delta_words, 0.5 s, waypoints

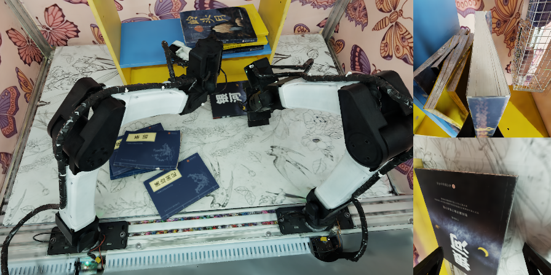R 146 674 496, -9 87 49, 14 50 -85, 93. L 16 488 592, 11 10 99, 4 -99 9, 13. Camera 710, 0 87 49, 100 0 0

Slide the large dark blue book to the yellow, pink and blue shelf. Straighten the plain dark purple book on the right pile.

R tipaway 0 open 1 L up 8 near 1 tipaway 1 tipright 2 close 13
